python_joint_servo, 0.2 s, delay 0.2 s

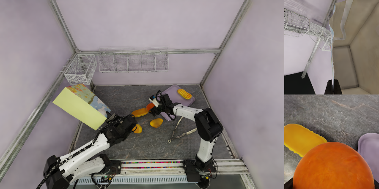R joints 29 109 69 -9 -15 -11, 405 -29 84, 43 53 -73, 73 -68 -7, 87. L joints -50 57 45 -42 -85 100, 247 273 285, 79 61 -8, -57 69 -43, 3. Camera -114 68 900, 64 -1 -77, -2 -100 0
right.servo_j([0.507, 1.904, 1.201, -0.156, -0.261, -0.194])
right.gripper.move(0.087)
left.servo_j([-0.867, 0.996, 0.787, -0.729, -1.490, 1.743])
left.gripper.move(0.003)

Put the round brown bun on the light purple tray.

right.servo_j([0.381, 1.752, 1.094, -0.197, -0.174, -0.120])
right.gripper.move(0.082)
left.gripper.move(0.000)
